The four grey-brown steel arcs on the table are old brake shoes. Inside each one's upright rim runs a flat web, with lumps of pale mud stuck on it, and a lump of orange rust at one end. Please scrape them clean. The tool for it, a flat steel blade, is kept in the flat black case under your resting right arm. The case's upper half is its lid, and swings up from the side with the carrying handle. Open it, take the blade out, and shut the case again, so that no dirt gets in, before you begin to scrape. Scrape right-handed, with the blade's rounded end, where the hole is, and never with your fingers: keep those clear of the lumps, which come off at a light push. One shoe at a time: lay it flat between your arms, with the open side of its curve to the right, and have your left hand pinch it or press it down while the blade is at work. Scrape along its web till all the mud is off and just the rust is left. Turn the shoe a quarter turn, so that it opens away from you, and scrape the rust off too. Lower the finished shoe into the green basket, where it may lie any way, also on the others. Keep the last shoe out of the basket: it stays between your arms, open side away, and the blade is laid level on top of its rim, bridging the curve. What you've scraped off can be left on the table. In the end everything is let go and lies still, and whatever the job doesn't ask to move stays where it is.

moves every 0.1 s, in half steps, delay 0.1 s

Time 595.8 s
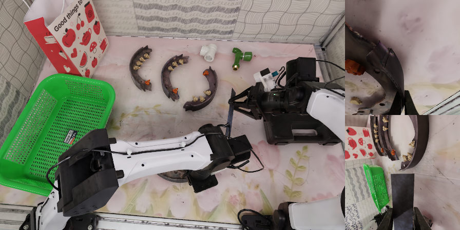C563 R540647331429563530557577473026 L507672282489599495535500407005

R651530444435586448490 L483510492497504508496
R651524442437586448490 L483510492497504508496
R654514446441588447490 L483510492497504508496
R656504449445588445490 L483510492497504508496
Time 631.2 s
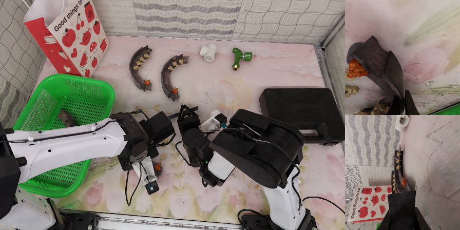C563 R501666338479522595519597482026 L466672297490599511411496455006

R437510494497448492490 L508504521508506495495
R437512490499446492490 L508504521508506495495
R434512486499444492490 L508504521508506495495
R434512480499444492490 L508504521508506495495
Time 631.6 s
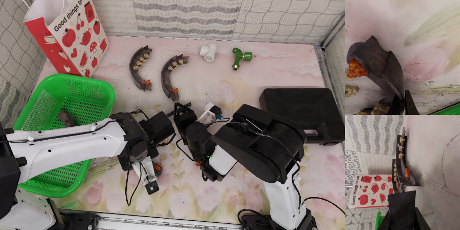C563 R496666340464522591522596485026 L466672297490599511411496455006

R433512476499442490490 L508504521508506495495
R433514470499440490490 L508504521508506495495
R435516470497442490490 L508504521508506495495
R432518462497440490490 L508504521508506495495
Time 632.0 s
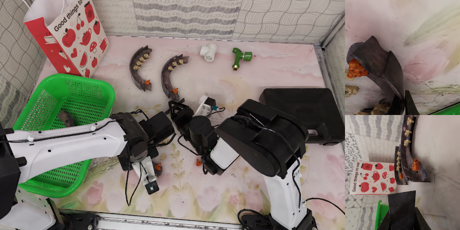C563 R491665342449521583525596492026 L466672297490599511411496455006

R429520454495436490490 L508504521508506495495
R431522448497434488490 L508504521508506495495
R433524446497432486490 L508504521508506495495
R444518457499438488490 L508504521508506495495
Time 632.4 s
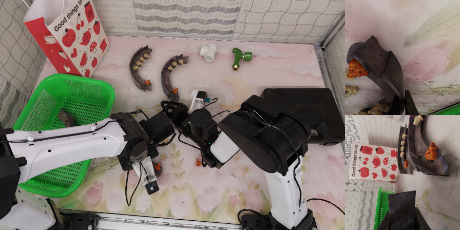C563 R485664341435521573528596498026 L466672297490599511411496455006

R450514464501440488490 L508504521508506495495
R471512469501454490490 L508504521508506495495
R489510473501466492490 L508504521508506495495
R512512473497478492490 L508504521508506495495
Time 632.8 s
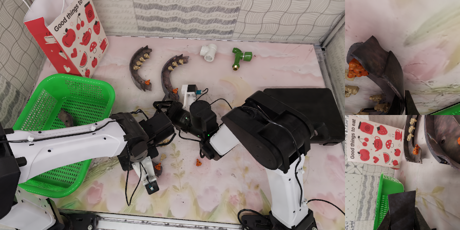C563 R479663339420521557530595507026 L466672297490599511411496455006

R526512474493482491490 L508504521508506495495
R536502477493484491490 L508504521508506495495
R545490482493484489490 L508504521508506495495
R546472496497490492490 L508504521508506495495
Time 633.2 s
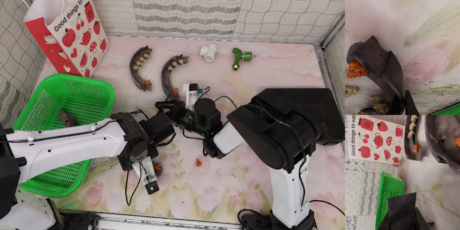C563 R482663339418522553530595507026 L466672297490599511411496455006

R540454502502492496490 L508504521508506495495
R515456493504490500490 L508504521508506495495
R501470484504488500490 L508504521508506495495
R494488478502488500490 L508504521506506495495
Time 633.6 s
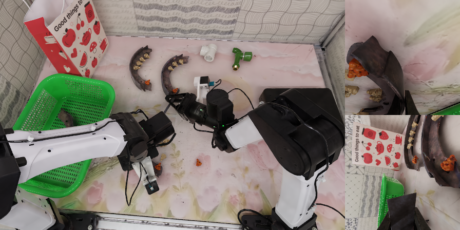C563 R489658342420524554532595506025 L466672297490599511411496455006

R494494478500490500490 L508504521508506495495
R492490479500490500490 L508504521508506495495
R492490481500490500490 L508504521508506495495
R495488486502492502490 L508504521506506495495
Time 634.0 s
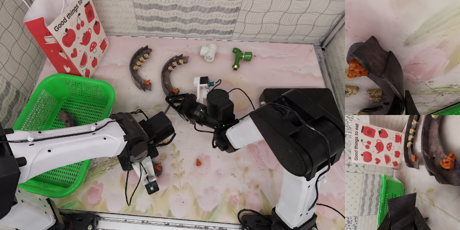C563 R489658341419525553533594506025 L466672297490599511411496455006

R495486490504494502490 L508504521506506495495
R497492494 L508504521508506495495
R498494498 L508504521508506495495
R498494500 L508504521508506495495
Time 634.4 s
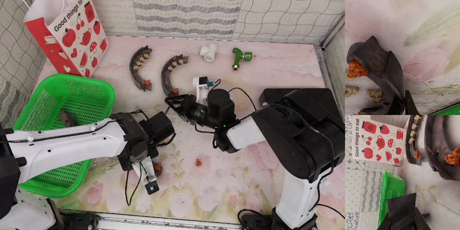C563 R488657340417524550532594508025 L466672297490599511411496455006

R498496502 L508504521506506495495
R498496502 L508504521506506495495
L508504519506506495495
R498496502 L508504521508506495495
L508504519508506495495
L508504521508506495495
L508504521506506495495
L508504521506506495495
L508504521506506495495
L508504521506506495495
L508504521508506495495
L508504521506506495495
R521490506492498497490 L508504521506506495495
R541484512485496493490 L508504521506506495495
R575486507471506487490 L508504521506506495495
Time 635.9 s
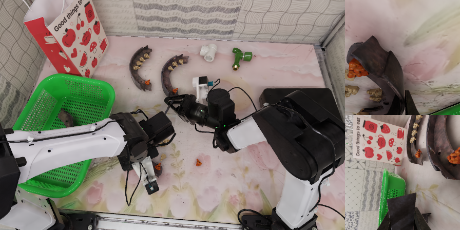C563 R488657339417524550532594508025 L466672297490599511411496455006

R603500506458518482490 L508504521506506495495
R634532469437530474490 L508504521506506495495
R657564437419538467490 L508504519506506495495
R675580413408544462490 L508504521506506495495
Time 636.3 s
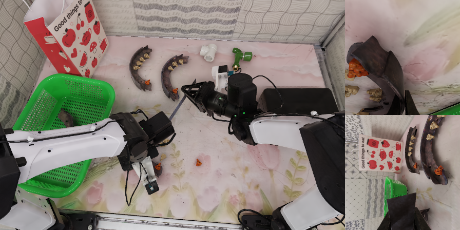C563 R505646342424533556537593494025 L466672297490599511411496455006

R678582405404548463490 L508504521506506495495
R678578401404548465490 L508504521506506495495
R673568399405546467490 L508504521506506495495
R670550406411546468490 L508504521506506495495
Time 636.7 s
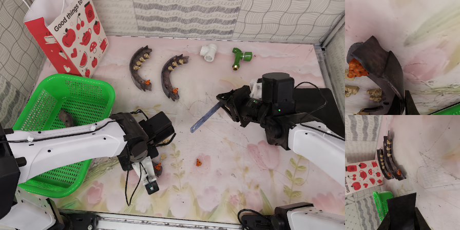C563 R528648335443558558542581460025 L466672297490599511411496455006

R668538406413546468490 L508504519506506495495
R666534402415546470490 L508504521506506495495
R663532398413546472490 L508504521506506495495
R661534397411548472490 L508504521508506495495
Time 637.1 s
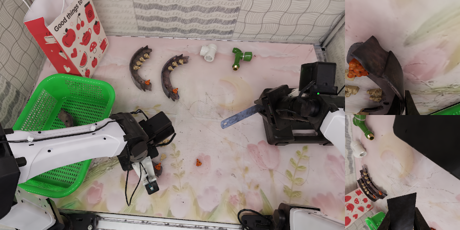C563 R560648329472583547534555424025 L466672297490599511411496455006

R659534395409548474490 L508504521506506495495
R654528401416548478490 L508504521506506495495
R652522409420546479490 L508504521508506495495
R626532428436538486490 L508504519506506495495
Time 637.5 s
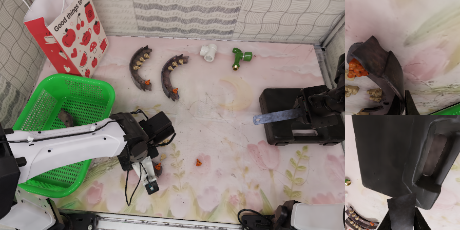C563 R587648323494597524515525404025 L466672297490599511411496455006

R603542444449528491490 L508504521506506495495
R562558454464516499490 L508504521506506495495
R537568464474508504490 L508504519506506495495
R513564469480504506490 L508504521506506495495
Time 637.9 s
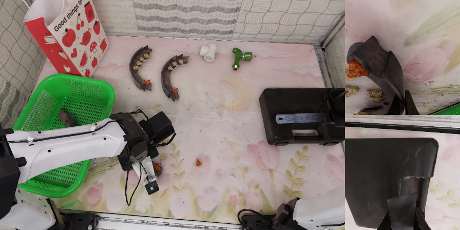C563 R604653321504599509501509400025 L466672297490599511411496455006

R501564466481502508490 L508504521506506495495
R492564461479502510490 L508504521506506495495
R488564453475504512490 L508504521506506495495
R488552453477504512490 L508504519506506495495
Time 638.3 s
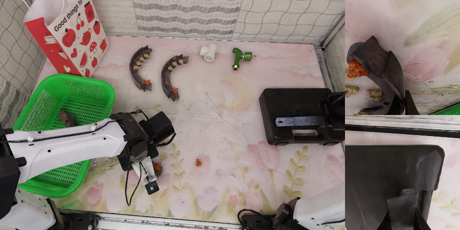C563 R606659321504599509501509400025 L466672297490599511411496455006

R488540457477504510490 L508504521508506495495
R490530461479504510490 L508504521506506495495
R488528461479504510490 L508504521506506495495
R488528459479504510490 L508504521506506495495
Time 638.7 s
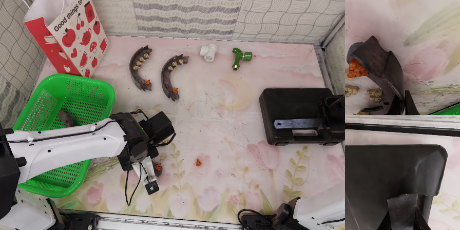C563 R606661321504600509501509400025 L466672297490599511411496455006

R488528459479504510490 L508504521506506495495
R488524459479504510490 L508504521506506495495
R489518465483502508490 L508504521506506495495
R487516467482500506490 L508504521506506495495
